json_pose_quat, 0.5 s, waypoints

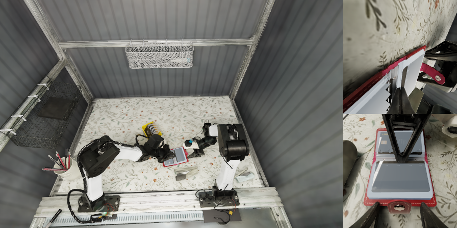R 256 -173 14, -15 75 -64, 98 20 -1, 54. L 240 -85 16, 9 -79 -61, 22 -59 78, 2. Camera -137 -67 886, 63 -1 -78, -4 -100 -1
{"right": {"position": [0.256, -0.173, 0.014], "rotation": [0.328, -0.575, -0.700, -0.266], "gripper": 0.054}, "left": {"position": [0.240, -0.085, 0.016], "rotation": [0.439, 0.891, 0.117, -0.010], "gripper": 0.002}}

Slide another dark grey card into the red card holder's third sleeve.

{"right": {"position": [0.252, -0.166, 0.004], "rotation": [0.330, -0.568, -0.705, -0.266], "gripper": 0.055}, "left": {"position": [0.252, -0.104, 0.037], "rotation": [0.470, 0.877, 0.096, 0.010], "gripper": 0.000}}
